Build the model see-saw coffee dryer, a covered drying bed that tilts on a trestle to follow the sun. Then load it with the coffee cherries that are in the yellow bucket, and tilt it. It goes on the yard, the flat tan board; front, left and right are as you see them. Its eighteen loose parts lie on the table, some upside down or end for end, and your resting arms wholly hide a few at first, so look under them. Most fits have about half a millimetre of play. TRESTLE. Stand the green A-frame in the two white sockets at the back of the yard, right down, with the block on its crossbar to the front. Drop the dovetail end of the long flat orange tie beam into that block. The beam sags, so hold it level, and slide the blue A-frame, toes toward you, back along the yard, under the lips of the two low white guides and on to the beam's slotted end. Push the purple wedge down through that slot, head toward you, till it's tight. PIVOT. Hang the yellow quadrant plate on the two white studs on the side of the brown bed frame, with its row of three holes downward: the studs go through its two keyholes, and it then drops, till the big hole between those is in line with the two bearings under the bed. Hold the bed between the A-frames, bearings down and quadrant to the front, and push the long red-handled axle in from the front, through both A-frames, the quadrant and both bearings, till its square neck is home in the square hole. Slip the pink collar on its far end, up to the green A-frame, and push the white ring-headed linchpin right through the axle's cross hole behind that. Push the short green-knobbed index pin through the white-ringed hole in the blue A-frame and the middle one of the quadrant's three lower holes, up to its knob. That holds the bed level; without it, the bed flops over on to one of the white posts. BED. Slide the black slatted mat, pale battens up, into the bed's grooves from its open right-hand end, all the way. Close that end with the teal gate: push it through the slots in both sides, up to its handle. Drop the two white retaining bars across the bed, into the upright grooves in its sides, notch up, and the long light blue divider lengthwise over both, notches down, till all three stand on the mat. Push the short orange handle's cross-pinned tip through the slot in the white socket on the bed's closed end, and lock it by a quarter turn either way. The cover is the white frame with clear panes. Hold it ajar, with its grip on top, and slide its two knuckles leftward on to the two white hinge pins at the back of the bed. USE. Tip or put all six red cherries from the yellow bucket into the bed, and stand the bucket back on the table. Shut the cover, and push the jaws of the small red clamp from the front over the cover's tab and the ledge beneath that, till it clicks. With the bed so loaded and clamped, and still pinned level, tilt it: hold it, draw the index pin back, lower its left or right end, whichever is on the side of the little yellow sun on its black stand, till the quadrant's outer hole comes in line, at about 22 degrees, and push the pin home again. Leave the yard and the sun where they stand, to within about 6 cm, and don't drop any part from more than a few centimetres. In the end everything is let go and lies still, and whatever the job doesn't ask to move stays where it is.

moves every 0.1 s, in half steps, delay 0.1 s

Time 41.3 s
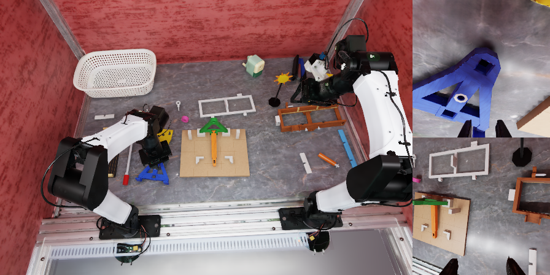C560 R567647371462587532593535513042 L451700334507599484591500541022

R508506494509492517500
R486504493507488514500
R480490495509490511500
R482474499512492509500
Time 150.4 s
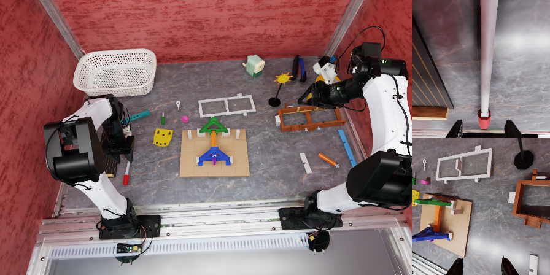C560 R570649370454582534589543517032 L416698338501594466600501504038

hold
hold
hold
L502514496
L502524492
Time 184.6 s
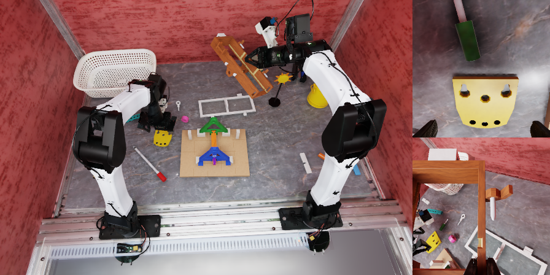C560 R527643413429554546570541559007 L446698371501600501599499488088

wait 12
L502514498
L504526498
L504530500
L506528508
L507526514
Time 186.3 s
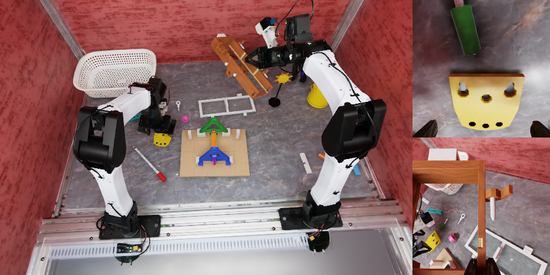C560 R528643413430554546570541559007 L446701369500600499599500488088

L507528512
L505524512
L505526510
L505528510
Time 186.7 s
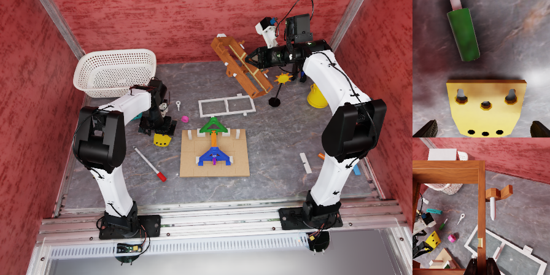C560 R528643413430554546570541559007 L446703369501600500599499488088

L506528508
L504530506
L504530506
L504530504
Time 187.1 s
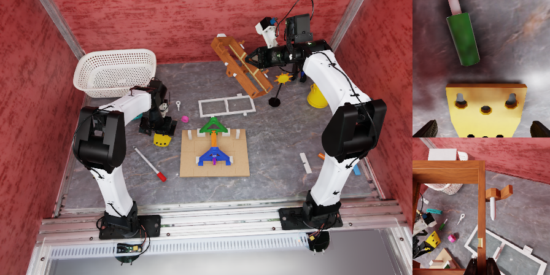C560 R528643413430554546570541559007 L446704370501600502599499488088

L504526504
L504524504
L504522504
L504522504
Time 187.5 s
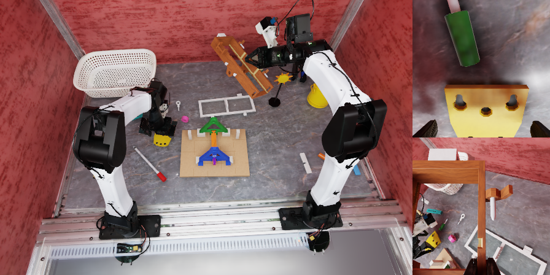C560 R528643413430554546570540559007 L446704370501600502599499488088

L504518504
L504508504
L502500504
L502498504500500498460
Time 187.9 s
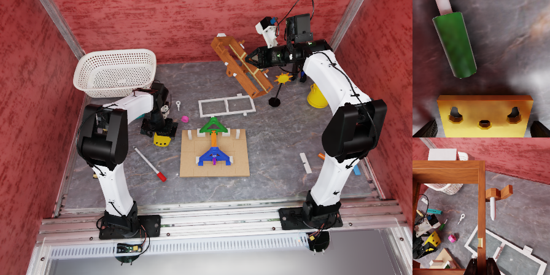C560 R528643413430554546570540559007 L446707370501600500599500487088

L500498502500500498460
L500498502500500498460
L500498502500500500460
L502498502500500500460
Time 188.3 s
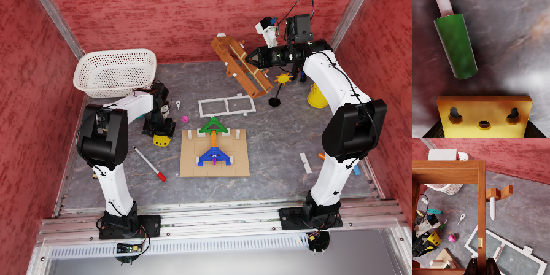C560 R528643413430554546570540559007 L446707370500600500599500488071

hold
hold
hold
hold
hold
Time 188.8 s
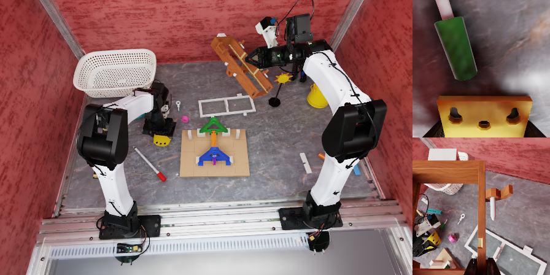C560 R528643413430554546570541559007 L446707371500600501599500488071

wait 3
L498490498
L498482500
L498470500
L498460500
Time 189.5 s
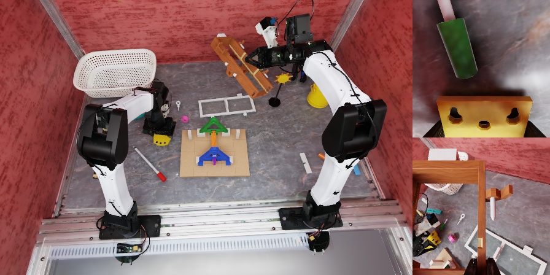C560 R528643413430554546570541559007 L446706371500600500599500488071

L498444500506504500490
L498428502510508501490
L507410510522522497490
L515394519534534496490
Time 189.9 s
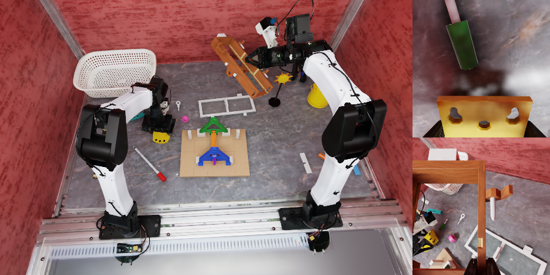C560 R528643413430554546570541559007 L447701371500600500599500487071

L536390528545548491490
L552392533551556489490
L574394536555562483490
L590394541559566477490
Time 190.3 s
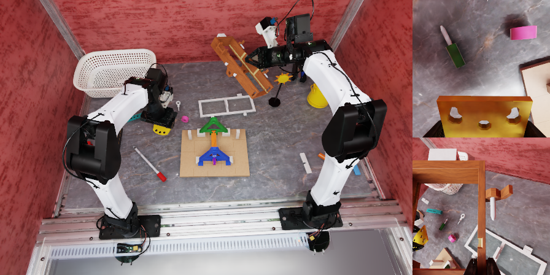C560 R528643413430554546570541559007 L452687374506598517594500467071

L604388538564566472490
L612382535568566468490
L619372525570564464490
L623358521574562462490
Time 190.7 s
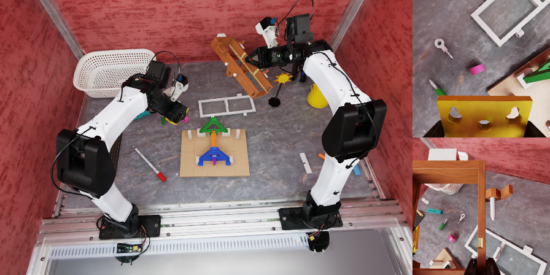C560 R528643413430554546570541559007 L466673378526589537580501440071

L621344517575556458490
L621334513577552456490
L615340519571542458490
L613348525566534460490
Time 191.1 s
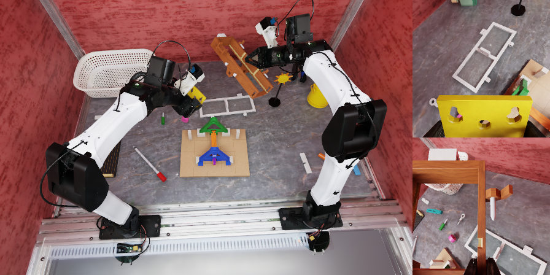C560 R528643413430554546570541559007 L484655380552569550563509423071

L604380540554524467490
L599402556546516471490
L584434565535510478490
L571464560527504484490
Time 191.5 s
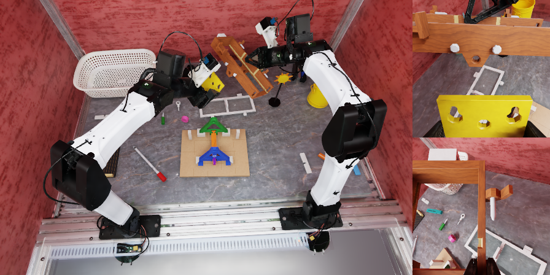C560 R528643413430554546570541559007 L499643385566552555555516418071

L551472547521502487490
L542468541521500487490
L526456532521498487490
L515450525521498489490
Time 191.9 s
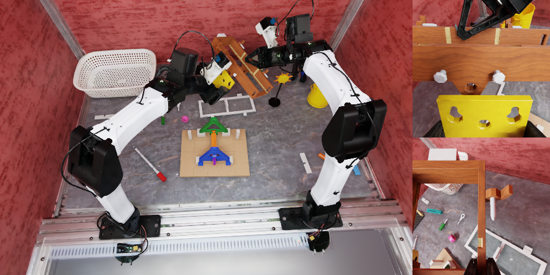C560 R528643413430554546570541559007 L507647390568550554553517417071

L509450519521498489490
L509452517519498491490
L507456516519498491490
L507458514517498491490
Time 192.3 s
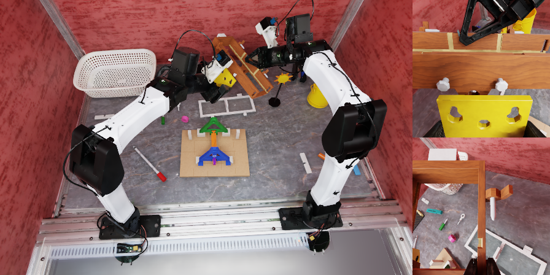C560 R528643413430554546570541559007 L508646391568548555554517418071

L505460514517500491490
L505468510512500493490
L504474506508500494490
L502484502
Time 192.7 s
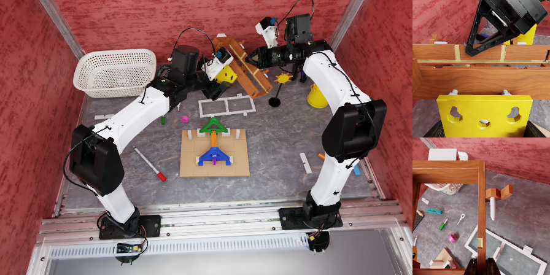C560 R528643413430554546570541559007 L508642393569543558555520419071

L500492500
hold
hold
hold
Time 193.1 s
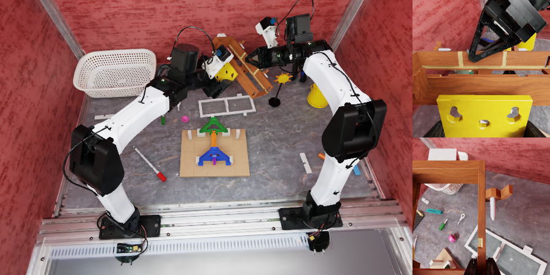C560 R528643413430554546570541559007 L509641393570541558555521419071

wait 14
L502498500
L504498504
L506498506502500500490
L508498508
L508500508
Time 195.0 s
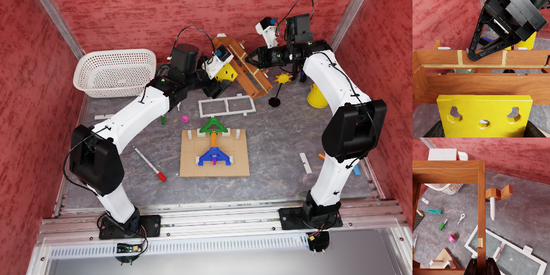C560 R528643413430554546570541559007 L509641393570542558555521419071

L508502506
L506506506
L506508506
L504506508
L504506508
L504508508
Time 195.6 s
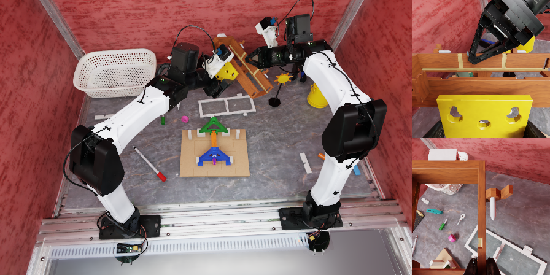C560 R528643413430554546570541559007 L509640393570541558555521419071

L504512506
L502514504
L502510504
hold
